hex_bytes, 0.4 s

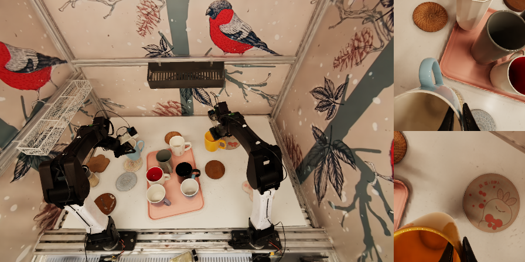R 99 730 591, -12 90 42, 89 -9 45, 11. L -332 737 495, 53 82 21, 49 -9 -87, 10. Camera 877, -1 76 65, 100 1 0

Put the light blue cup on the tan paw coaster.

839A238A07717E492FFFF7717707B591B7FF691FFF
